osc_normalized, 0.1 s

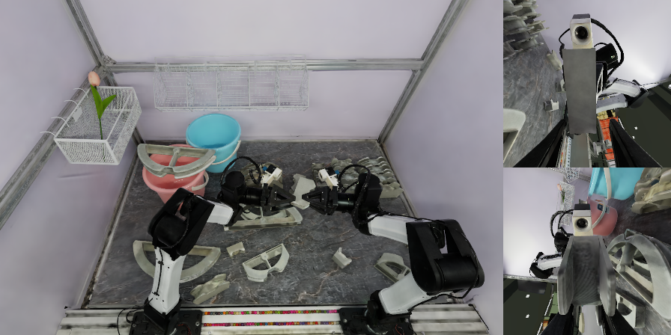R 312 -117 181, 16 98 -6, 21 -10 -97, 30. L 304 -68 180, -19 -98 5, -25 10 96, 55. Camera -122 62 864, 64 -1 -77, -1 -100 0

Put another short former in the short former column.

[0.021, -0.042, -0.019, -0.022, 0.063, -0.046, 1.00, 0.021, 0.022, -0.005, -0.004, -0.018, 0.071, -0.22]
